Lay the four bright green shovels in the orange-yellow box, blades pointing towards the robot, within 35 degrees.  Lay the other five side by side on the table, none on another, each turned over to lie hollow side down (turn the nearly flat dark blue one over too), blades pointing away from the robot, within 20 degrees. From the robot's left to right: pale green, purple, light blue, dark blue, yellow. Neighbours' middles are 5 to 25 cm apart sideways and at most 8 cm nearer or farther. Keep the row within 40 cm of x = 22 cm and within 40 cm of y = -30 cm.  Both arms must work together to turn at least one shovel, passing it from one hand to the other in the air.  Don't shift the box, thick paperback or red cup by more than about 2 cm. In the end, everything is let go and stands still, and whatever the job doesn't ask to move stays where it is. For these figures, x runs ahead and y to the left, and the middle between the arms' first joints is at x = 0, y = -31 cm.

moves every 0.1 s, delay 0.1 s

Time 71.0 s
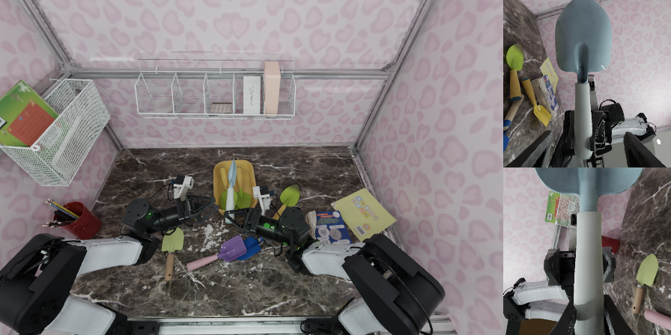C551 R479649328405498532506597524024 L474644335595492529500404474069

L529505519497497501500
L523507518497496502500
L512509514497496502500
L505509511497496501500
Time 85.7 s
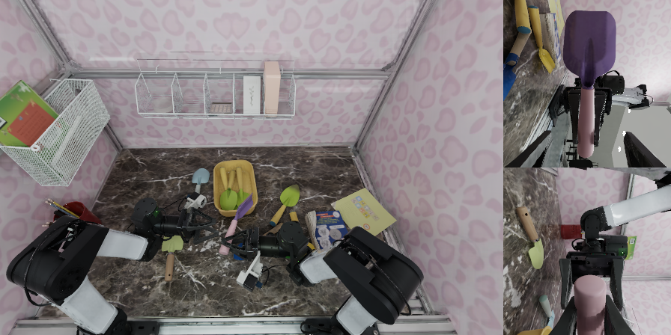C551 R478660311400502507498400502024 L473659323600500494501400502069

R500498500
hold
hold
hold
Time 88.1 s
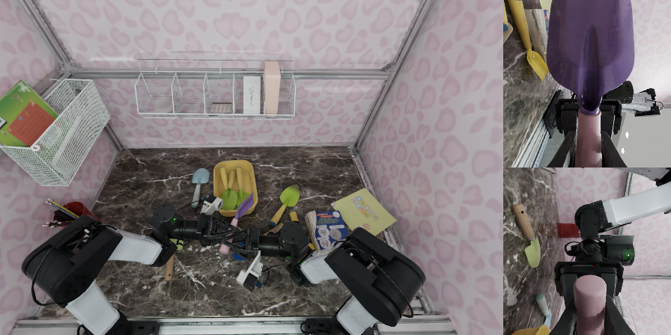C551 R478658312400501508499400501024 L487658320600500495500400500022

L500500502
L500500502
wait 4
R500501501499500500538
R500501501500500500538
R500501500500500500531
L500500496
L499501495
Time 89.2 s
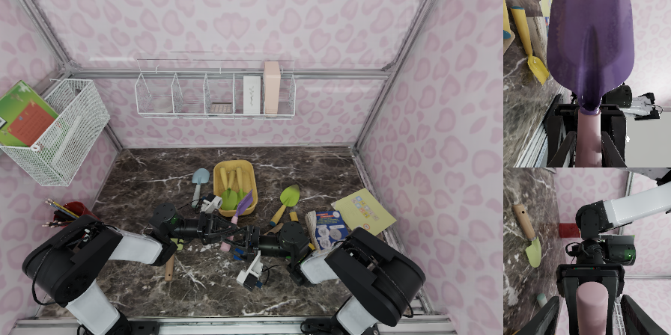C551 R478659312400501508499400502060 L487658322600500498500400499022

L499501495
L499501495
R507500500 L492501495
R515500499500499500500 L484501497
R534506499494502497495 L468502496494492505490
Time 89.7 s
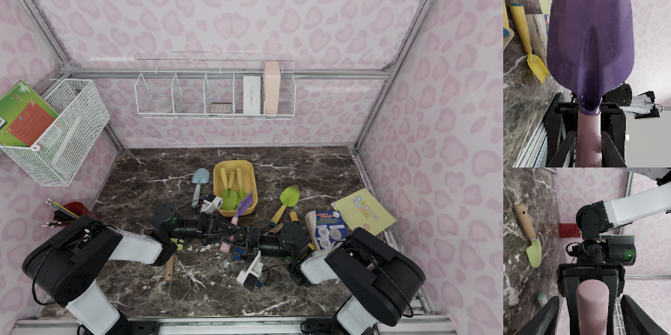C551 R479659312400502508498400502060 L487658321600500497500400500022

R550508500490505494495 L456504495489482510490
R549514503480512487495 L455504489486475519490
R540522507470517480500 L460508491486470525490
R530532509462520472500 L463525492484470536490
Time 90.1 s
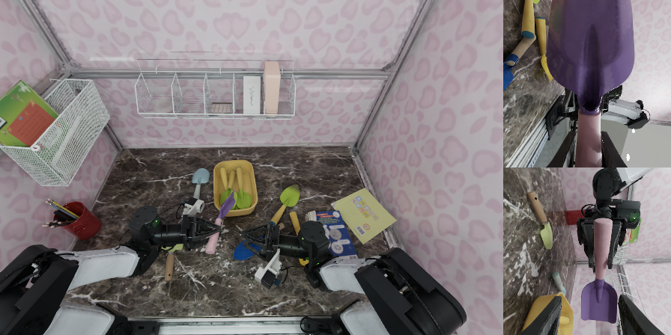C551 R493659315402508519494401512055 L475654319599508513507400505022

R529541514457523466500 L461548490480470546490
R532543518456525458500 L461563490481476557490
R537542516456525453500 L458562488486481565490
R541539512458521448500 L455558488492490569490
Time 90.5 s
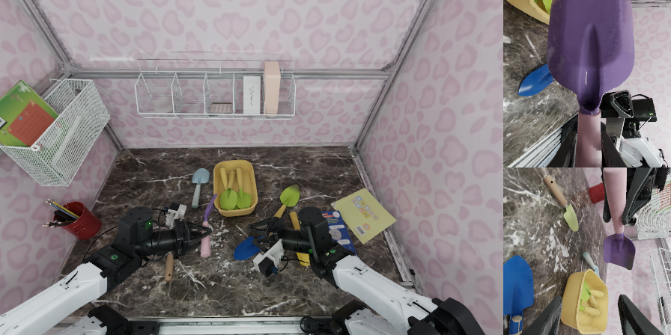C551 R499663321413539529476414545055 L468658317584543534538410520022

R544538507459517445500 L452557488496498570490
R547536501461512443495 L453554492500504568490
R548532494463506442495 L456545495504510565490
R540523496468501449500 L472537499507514554490
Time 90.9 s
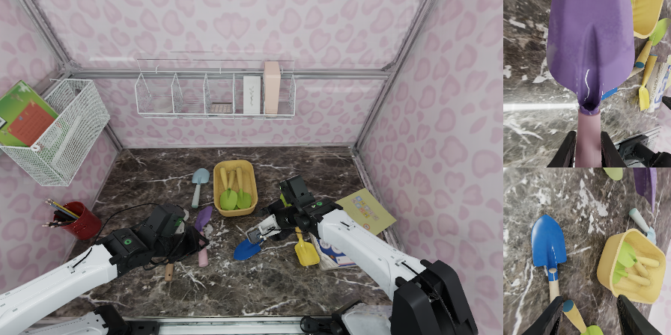C551 R507670332454587518453459578051 L461675314537588530588456520022

R532514500473498455500 L486532503509516545490
R524508498481496467500 L487536501506512533490
R517504495486495477500 L484539499504508524490
R515500488490496486500 L483532500504503514490
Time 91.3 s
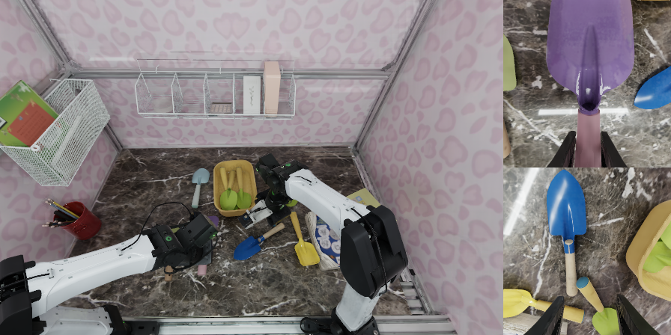C551 R510675339483599502446489583051 L461686313510595528599488503022

R512498487493496491500 L485528500503500509490
R509497487495496494500 L488522500502499506490
R507497489496496496500 L491519501502499505490
R505497491496497497500 L489516499502499505490
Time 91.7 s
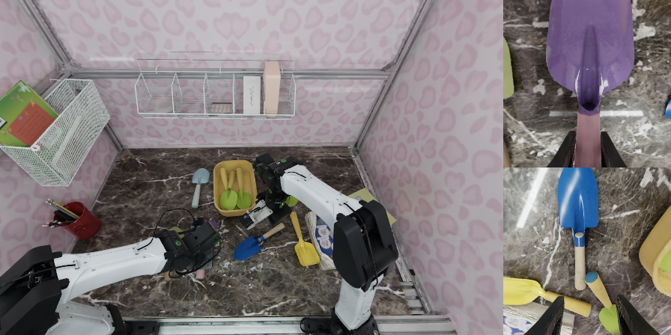C551 R513675338491600498445497583051 L459695313504596529600495501022

R504497491496497497500 L487515497501499505490
R503497493497497498500 L488510497501499505490
R502499495498498498500 L489507498501499505490
R501500497 L490505498501499505490
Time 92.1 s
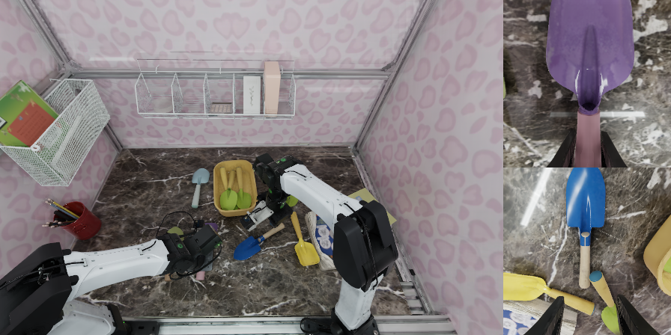C551 R513674336493600495443500582051 L458697312504596529600496501022

L489505498501499505490
L489505497500499505490
L489505497500499505490
L490505497500499504527
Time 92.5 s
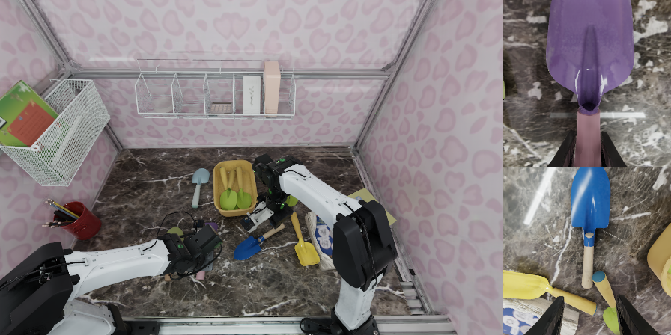C551 R514674335494600494442501582051 L458698313502595530600497501022

L492503497500499504527
L495502498500499502523
L497501499
L498493498
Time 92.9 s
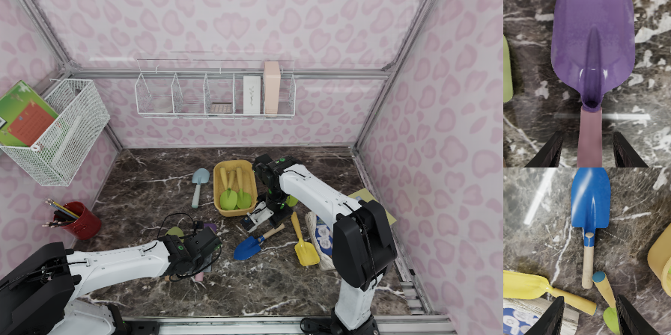C551 R514674335494600494442501582051 L456698312500595530600500501048

L498485498
L500466498
L503446501
L507442503502500496500
